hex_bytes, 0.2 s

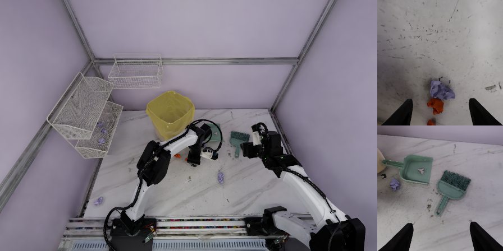R 304 715 455, -13 66 74, 98 0 18, 72. L 44 853 446, 5 100 -3, -26 -2 -97, 68. Camera 904, 0 78 63, 100 0 0

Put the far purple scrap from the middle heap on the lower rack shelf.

8008008007FF7F980137B7FA80586A8078027FE41A
